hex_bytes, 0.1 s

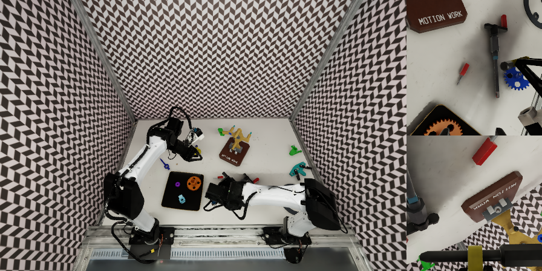R 121 766 335, 16 65 75, -67 -48 56, 10. L -36 675 416, 69 72 2, 48 -44 -76, 33. Camera 881, -1 78 63, 100 2 0

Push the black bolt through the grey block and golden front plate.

7DC7C77E78007E373FFFF81C83289276D80F869A4A
